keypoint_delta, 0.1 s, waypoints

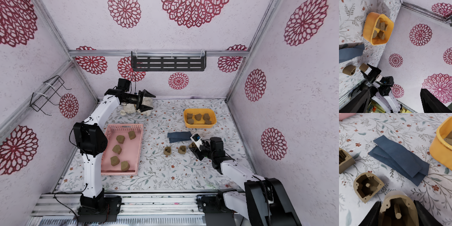R 151 740 345, -53 61 60, 72 -5 69, 44. L -105 546 539, 95 31 7, 26 -88 40, 71. Camera 799, 0 77 64, 100 0 0

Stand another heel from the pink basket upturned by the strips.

R497515502511506500489510482 L501509499502495496501498482
